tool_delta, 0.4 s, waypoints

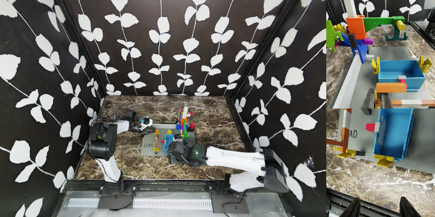R 65 753 266, -33 88 33, 94 30 15, 51. L -45 756 433, 97 26 -1, -1 2 -100, 7. Camera 883, 1 77 63, 100 -1 0

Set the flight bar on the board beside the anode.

R500500500500500500501 L493500502499500498493
